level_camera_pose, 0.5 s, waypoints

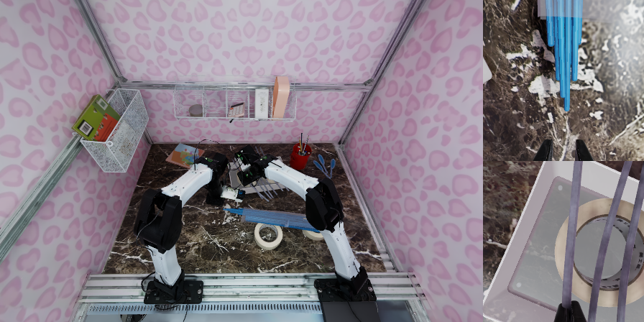R 20 782 548, -24 89 38, 84 -1 54, 2. L -85 771 412, 14 99 -3, -14 -1 -99, 19. Camera 871, 0 77 64, 100 0 0
R505696387476589538584499554002 L479693353514599497486499401019

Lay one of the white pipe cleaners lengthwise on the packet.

R505691388474588541584500554000 L479693353514599497486499401018
